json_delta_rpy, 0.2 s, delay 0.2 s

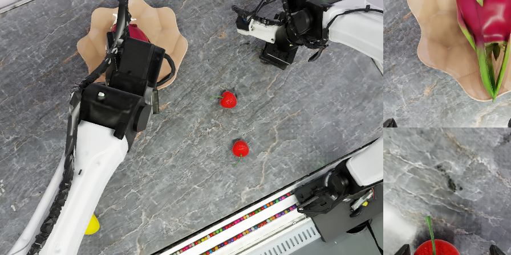R 359 -322 25, 23 8 -97, 67 -74 10, 66. L 373 52 140, 49 12 -86, -27 -92 -28, 92. Camera 145 4 747, 17 -9 -98, -45 -89 1

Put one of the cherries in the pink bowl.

{"right": {"position": {"x": -0.4, "y": -0.3, "z": 0.7}}, "left": {"position": {"x": -36.4, "y": 38.3, "z": -2.0}, "rotation": {"roll": -2.0, "pitch": 2.5, "yaw": 5.6}, "grip": 0.92}}
